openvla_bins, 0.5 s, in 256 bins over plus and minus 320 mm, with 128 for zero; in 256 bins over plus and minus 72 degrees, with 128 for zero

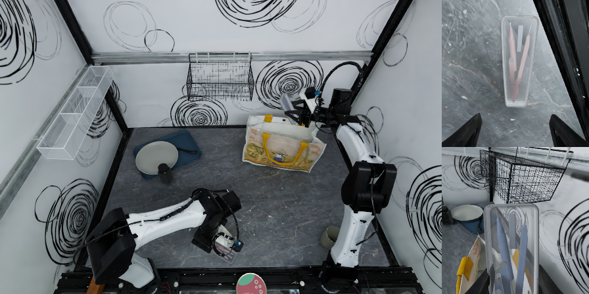R 273 -150 885, -85 -26 46, 47 -77 44, 44. L -36 318 785, -1 64 77, -49 67 -56, 76. Camera 892, 0 -64 -77

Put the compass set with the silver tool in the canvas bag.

128 128 128 128 128 128 216 130 138 137 128 130 130 209
